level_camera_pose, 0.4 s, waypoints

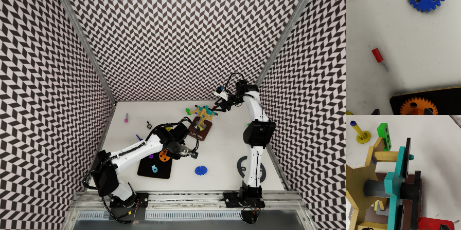R 267 683 620, -72 66 21, 39 15 91, 56. L 25 730 324, 29 95 14, -38 25 -89, 38. Camera 881, -1 78 63, 100 2 0
R567671405428566521539515591056 L506682331529595514462525411038

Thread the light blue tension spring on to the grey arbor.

R568670405428566521540514590056 L494688322511598517441520422038
